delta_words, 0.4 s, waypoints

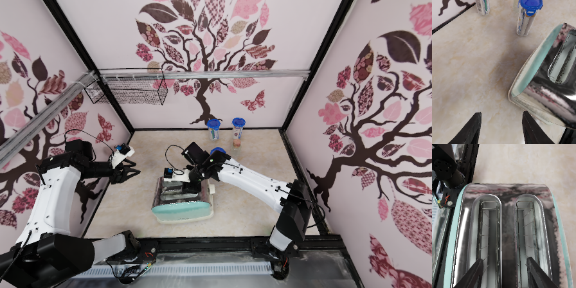R -144 583 256, -63 77 -7, -10 1 100, 49. L -351 544 320, 56 70 45, 63 -1 -77, 47. Camera 796, -1 77 64, 100 1 0

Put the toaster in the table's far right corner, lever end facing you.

R left 12 down 38 away 3 cw 1 close 1 L right 0 tipaway 0 close 1
